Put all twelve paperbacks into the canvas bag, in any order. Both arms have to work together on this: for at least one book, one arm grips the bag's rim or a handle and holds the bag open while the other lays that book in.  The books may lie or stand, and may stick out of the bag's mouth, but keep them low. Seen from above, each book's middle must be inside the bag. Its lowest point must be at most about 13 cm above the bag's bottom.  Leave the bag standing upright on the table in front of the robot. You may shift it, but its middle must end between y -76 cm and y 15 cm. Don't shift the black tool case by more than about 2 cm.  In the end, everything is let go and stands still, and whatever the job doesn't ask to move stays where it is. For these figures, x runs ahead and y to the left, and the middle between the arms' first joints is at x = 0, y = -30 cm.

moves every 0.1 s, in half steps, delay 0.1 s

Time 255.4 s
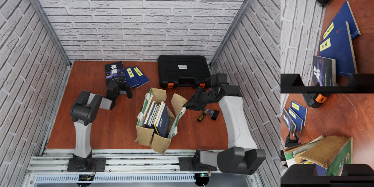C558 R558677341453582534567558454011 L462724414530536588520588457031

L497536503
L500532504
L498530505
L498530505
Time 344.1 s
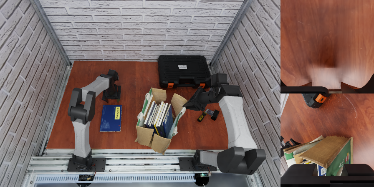C558 R558677341453582534568558454011 L454734378500598519600499501066

R503504501496504500490 L499500474
R501504502496504500490 L497500460499492503500
R500504500496504500490 L493500446496488502500
L490502428493484503500
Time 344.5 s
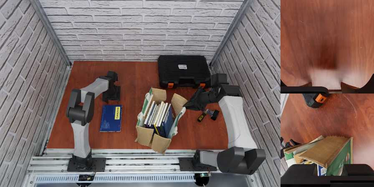C558 R558677341453582534568558454011 L454733377502597526600497504066

R500504500496504500490 L487502412488484503500
R501504502496504500490 L488504398486484504500
R501504502496504500490 L490504393485484505500
R501504502496504500490 L492504390485484505500
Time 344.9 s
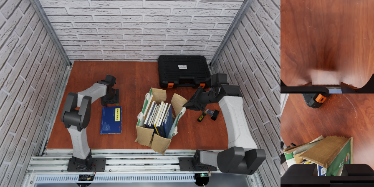C558 R558677341453582534568558454011 L453733369500597526600497509065

R501504502496504500490 L493504387484486503500
R501504502496504500490 L496504388484488503500
R501504502496504500490 L496504388485490505500
R501504502496504500490 L498504393485492505500
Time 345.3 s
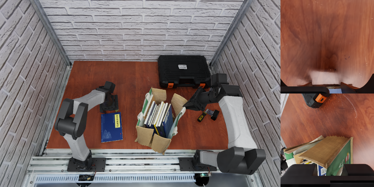C558 R558677341453582534568558454011 L454733356499597526599497514065

R501504502496504500490 L498504398483494505500
R501504502496504500490 L495504406481496506500
R501504502496504500490 L492502414481496506500
R501504502496504500490 L484488426477498508500
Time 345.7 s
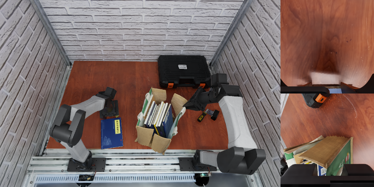C558 R558677341453582534568558454011 L455733349499597524599497515065

R501504502496504500490 L480474436475498507500
R501504502496504500490 L483442457481500506500
R500504500496504500490 L489410481488500503500
R501504502496504500490 L500404504502500499500
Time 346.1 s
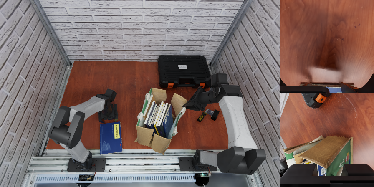C558 R558677341453582534568558454011 L453730342495599514599502516065

R501504502496504500490 L504412520509500496500
R501504502496504500490 L502444510507500497500
R501504502496504500490 L498466501
R501504502496504500490 L496478495
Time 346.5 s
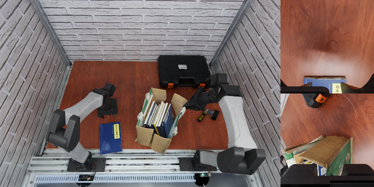C558 R558677341453582534568558454011 L454721345497598517599500516065

R501504502496504500490 L497478497
R501504502496504500490 L498478501
R501504502496504500490 L499478503
R501504502496504500490 L500480504
